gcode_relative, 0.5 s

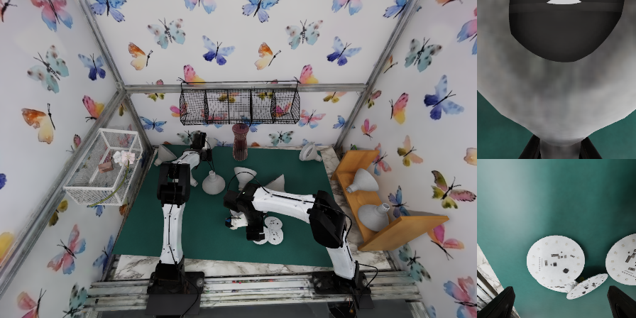R 187 -2 76, -1 -21 -98, 100 -1 -1, 91. L 617 261 61, 70 -6 -71, -8 -100 1, 33. Camera -149 81 885, 66 0 -75, 0 -100 1

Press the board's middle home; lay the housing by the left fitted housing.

T1 G91 G1 X-0.9 Y-2.4 Z-4.0 A-0.5 B0.3 C-0.1 S92.0
T2 G91 G1 X-1.9 Y0.1 Z-8.1 A-0.2 B0.5 C-0.2 S0.0
